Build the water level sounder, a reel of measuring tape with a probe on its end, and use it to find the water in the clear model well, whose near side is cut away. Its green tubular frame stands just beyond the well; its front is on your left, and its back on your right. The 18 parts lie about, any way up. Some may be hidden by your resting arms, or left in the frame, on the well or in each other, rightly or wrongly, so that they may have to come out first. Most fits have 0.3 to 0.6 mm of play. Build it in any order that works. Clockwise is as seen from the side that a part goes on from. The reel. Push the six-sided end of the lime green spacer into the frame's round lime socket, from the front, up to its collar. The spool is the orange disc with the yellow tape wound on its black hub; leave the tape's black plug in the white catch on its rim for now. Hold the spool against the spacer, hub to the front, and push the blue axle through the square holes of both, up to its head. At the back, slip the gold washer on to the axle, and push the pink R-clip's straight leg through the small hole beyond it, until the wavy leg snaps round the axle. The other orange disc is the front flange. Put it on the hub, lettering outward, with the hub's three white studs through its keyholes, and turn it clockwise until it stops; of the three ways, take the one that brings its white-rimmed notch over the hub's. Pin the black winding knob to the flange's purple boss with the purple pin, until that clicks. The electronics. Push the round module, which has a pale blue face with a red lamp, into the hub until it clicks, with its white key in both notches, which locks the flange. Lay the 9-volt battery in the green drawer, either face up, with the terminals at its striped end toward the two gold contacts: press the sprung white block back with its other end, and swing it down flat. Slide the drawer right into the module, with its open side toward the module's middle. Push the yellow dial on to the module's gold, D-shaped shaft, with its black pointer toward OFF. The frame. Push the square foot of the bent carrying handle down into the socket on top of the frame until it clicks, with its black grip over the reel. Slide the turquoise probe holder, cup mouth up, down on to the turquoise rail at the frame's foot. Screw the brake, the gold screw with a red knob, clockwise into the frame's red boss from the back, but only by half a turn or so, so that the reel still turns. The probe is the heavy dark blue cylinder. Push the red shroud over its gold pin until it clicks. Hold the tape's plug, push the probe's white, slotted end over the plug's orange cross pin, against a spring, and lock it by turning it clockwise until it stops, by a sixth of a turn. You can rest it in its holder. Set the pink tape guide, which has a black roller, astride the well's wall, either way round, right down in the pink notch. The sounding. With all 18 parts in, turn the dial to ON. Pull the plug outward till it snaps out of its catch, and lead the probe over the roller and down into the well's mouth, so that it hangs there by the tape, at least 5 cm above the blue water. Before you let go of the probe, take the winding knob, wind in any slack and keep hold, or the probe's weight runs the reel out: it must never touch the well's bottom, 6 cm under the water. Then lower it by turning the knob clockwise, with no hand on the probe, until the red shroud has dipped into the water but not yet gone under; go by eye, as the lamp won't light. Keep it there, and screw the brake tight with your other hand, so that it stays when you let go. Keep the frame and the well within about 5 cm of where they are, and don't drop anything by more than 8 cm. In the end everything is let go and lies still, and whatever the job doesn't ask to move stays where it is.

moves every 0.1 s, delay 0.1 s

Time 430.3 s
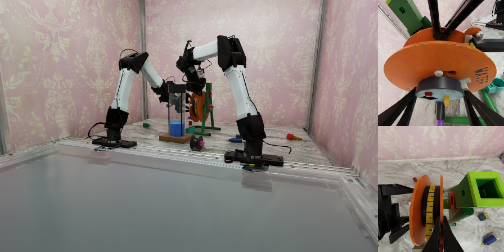C511 R516517552534570563590496456005 L507532564593526474464547419082

R486497504504498506496 L509496488499506498490
R486497504504498506496 L509496488499506498490
R486497504504498506496 L509496489499505498490
R486497504504498506496 L509496489499506498490
R486497504504498506496 L509496488499506498490
R486497504504498506496 L509496489499506498490
R486497504504498506496 L509496488499506498490
R486497504504498506496 L509496488499506498490
R486497504504498506496 L509496488499506498490
R486497504504498506496 L509496488499506498490
R486497504504498506496 L509496489499505498490
R486497504504498506496 L509496489499506498490
R486497504504498506496 L509496488499506498490
R486497504504498506496 L509496489499506498490
R486497504504498506496 L509496488499506498490
R486497504504498506496 L509496488499506498490
R486497504504498506496 L509496488499506498490
R486497504504498506496 L509496489499506498490
R495499502502499503496 L505498495499503499490
R503500499500501499496 L501501501500500500490
R503500499 L501501501500500500514
R502500500 L501500501500500500513
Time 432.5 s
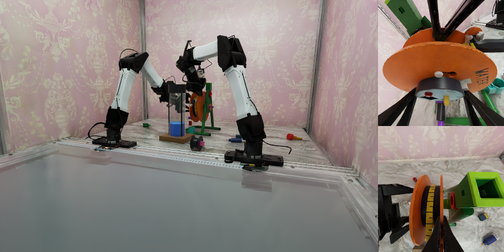C511 R516517552534570563590496456005 L508532564593526474464547419082

L501500501500500500512
L499502500
L499502500
L498502500
L499502500
L499502500
L489499503
L480497505
L467493508
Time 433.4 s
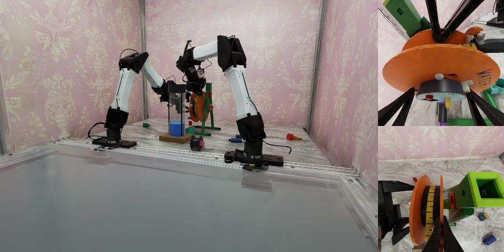C511 R516517552534570563590497456005 L508532564593527474464549421093

L457487511497500500500
L441490504493491505500
L432496491487484509500
L426505476482477514460
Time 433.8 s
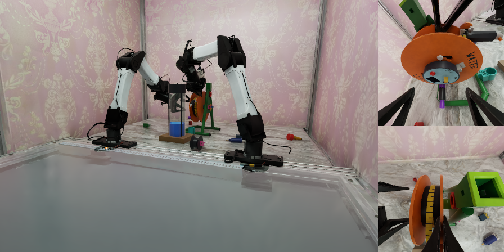C511 R516517552534570563590497456005 L496531567593530479466547419093

L426514475480472517460
L427521477478468520464
L427525479476466521484
L426527479475465521492
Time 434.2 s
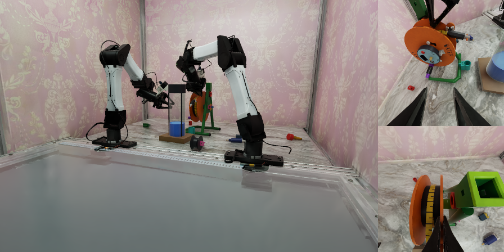C511 R516517552534570563590497456005 L474532559591541500484534407043

L425529477473465521500
L424531473472465521500
L425531469471465521500
L425532465471465520500
